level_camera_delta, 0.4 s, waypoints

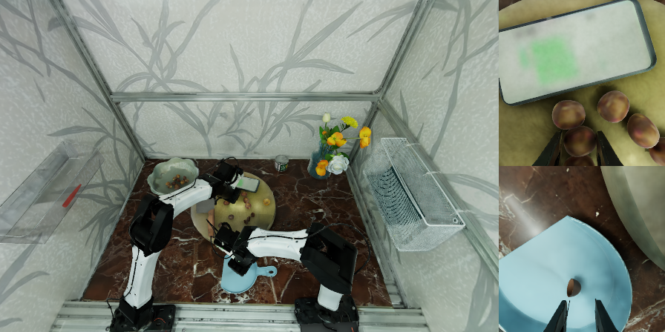R -45 847 264, -10 99 7, 56 0 83, 28. L -88 820 555, 25 88 41, 85 0 -53, 32. Camera 888, -2 75 67, 100 2 0

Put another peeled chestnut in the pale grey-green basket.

R500500500500500500499 L500505500499500501490
